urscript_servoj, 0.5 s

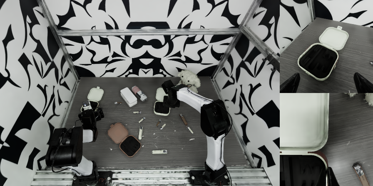R joints 24 120 94 -52 12 33, 428 -152 63, 28 -10 -95, -18 -98 5, 2. L joints 6 90 22 46 -11 -8, 381 370 80, 88 25 -40, 30 -95 5, 90. Camera -122 67 885, 63 -1 -78, -1 -100 1
servoj([0.4168, 2.0909, 1.6404, -0.9079, 0.2090, 0.5829]) # right
rq_move(249) # right
servoj([0.1060, 1.5621, 0.3787, 0.7942, -0.1880, -0.1372]) # left
rq_move(0) # left

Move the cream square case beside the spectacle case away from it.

servoj([0.2621, 1.8617, 1.3772, -0.7708, 0.0880, 0.2486]) # right
rq_move(255) # right
